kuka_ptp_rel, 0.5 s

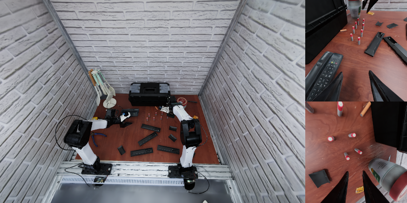R joints 11 108 82 -41 4 -64, 441 -245 94, 38 -2 -92, 88 -31 37, 32. L joints -8 103 47 8 45 43, 371 121 70, 35 -78 -52, -93 -37 -6, 60. Camera -112 -102 932, 63 2 -77, 3 -100 -1

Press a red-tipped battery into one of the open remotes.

R: PTP_REL {A1 3.87, A2 12.53, A3 19.66, A4 -17.25, A5 7.45, A6 -11.59}
R: GRIP(32.3)
L: PTP_REL {A1 -6.79, A2 14.00, A3 22.78, A4 -26.34, A5 6.85, A6 19.64}
L: GRIP(60.1)
